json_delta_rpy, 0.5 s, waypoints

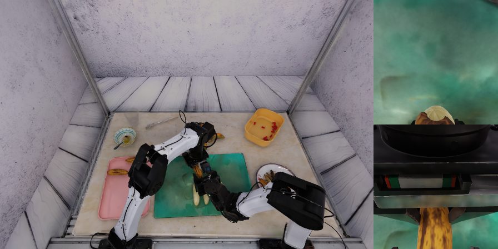R 282 9 91, 86 38 -36, 41 -91 1, 52. L 330 31 78, -1 0 -100, 43 -90 0, 24. Camera -133 63 888, 66 1 -75, 0 -100 -1

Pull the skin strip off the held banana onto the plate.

{"right": {"position": {"x": -0.2, "y": -0.1, "z": 8.3}, "rotation": {"roll": 0.2, "pitch": -0.2, "yaw": -0.1}, "grip": 0.16}, "left": {"position": {"x": 0.7, "y": -0.4, "z": 0.3}, "rotation": {"roll": -0.1, "pitch": -0.2, "yaw": 0.0}, "grip": 0.26}}
